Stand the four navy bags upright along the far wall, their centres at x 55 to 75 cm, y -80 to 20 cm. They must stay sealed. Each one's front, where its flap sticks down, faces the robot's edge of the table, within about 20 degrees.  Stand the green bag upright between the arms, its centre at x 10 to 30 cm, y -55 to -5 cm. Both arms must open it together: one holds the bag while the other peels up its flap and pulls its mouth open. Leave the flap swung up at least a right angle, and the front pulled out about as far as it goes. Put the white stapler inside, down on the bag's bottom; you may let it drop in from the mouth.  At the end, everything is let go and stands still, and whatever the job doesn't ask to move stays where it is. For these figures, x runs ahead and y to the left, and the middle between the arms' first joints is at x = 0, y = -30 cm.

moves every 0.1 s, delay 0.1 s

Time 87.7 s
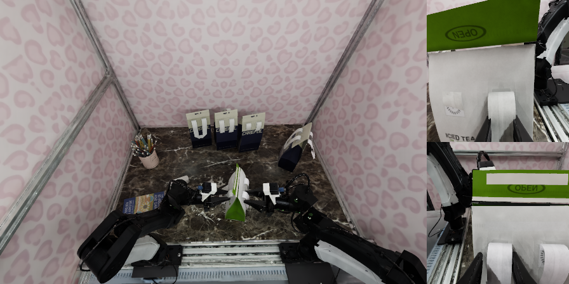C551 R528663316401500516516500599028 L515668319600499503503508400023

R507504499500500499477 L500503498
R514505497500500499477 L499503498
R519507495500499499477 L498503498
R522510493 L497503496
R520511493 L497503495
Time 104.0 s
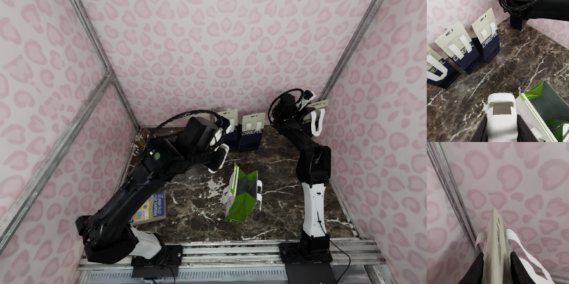C551 R621645423596501527527516405028 L507621339549564559576502435030

R505547506492507499490 L531454499519486484490
R504538503493505499490 L534463498518485484490
R503528501494503499490 L536469497517485485490
R503523501495502500490 L537479494517485485490
R503523501494502500490 L535489494515485486490
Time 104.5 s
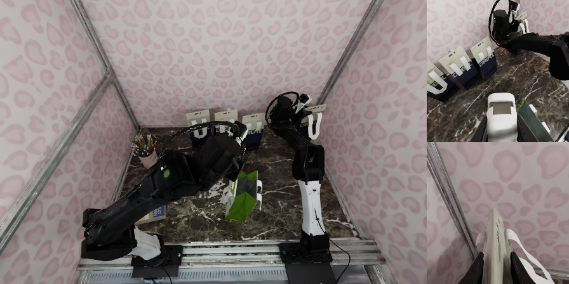C551 R622652425598502521521514403028 L519612330550548572580504441030

R503523502494501500490 L526493499512486488490
R503522502494501500540 L520494502511488487490
R502521502495501500540 L515495503509489487490
R501519502495501499534 L514498501508491488490
R500515502496500499500 L510490500507493487490
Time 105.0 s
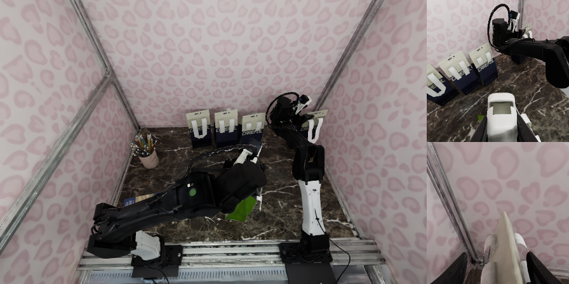C551 R623654425598502520520512403066 L528618326545540580585508448030

R499509501 L507487501507493487490
L503486502506494487490
L502487502506495488490
L501488502505495489490
L502488501505495489490
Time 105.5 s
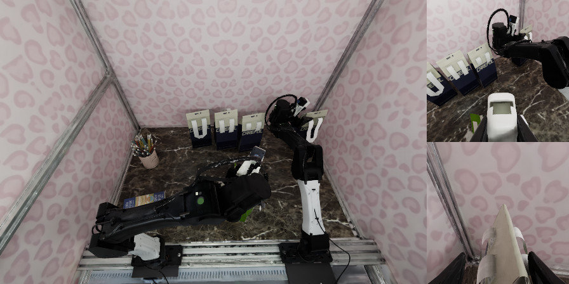C551 R623658425598502519519509402068 L530622325544537582586508450030

L503490501505496490490
L502490501504496490490
L502487502504496490490
L501483503504496490490
L501482503504496490490
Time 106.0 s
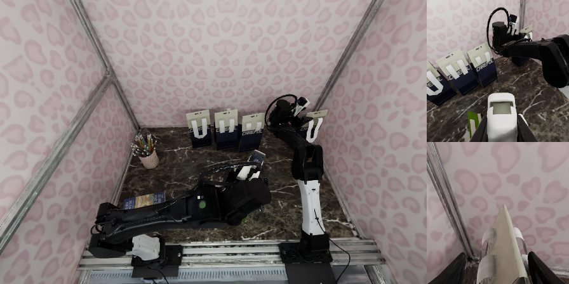C551 R623658425598502519519509402068 L530624324544535583587508451030

L500484503503496491490
L500484503503496491490
L501486503503497492490
L501488502502498493490
L502492501502499495490
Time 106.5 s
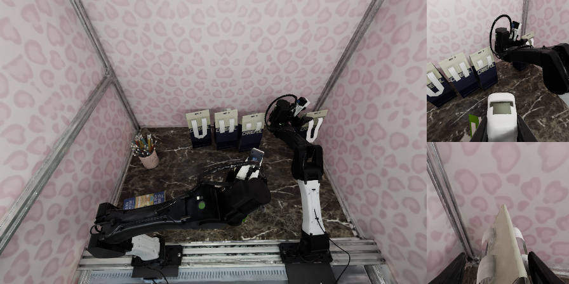C551 R623658425598502519519509402068 L530621325543531585588504453030

L502496500
L502499500
hold
hold
hold
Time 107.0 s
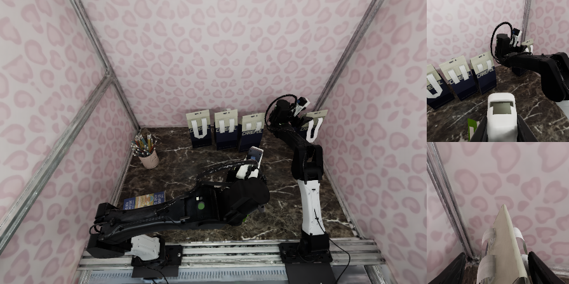C551 R623658425598502519519509402068 L530619325544528586589501454030

hold
hold
hold
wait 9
R496489498500497500500 L500511499
R491479497500495500500 L500520499499499500490
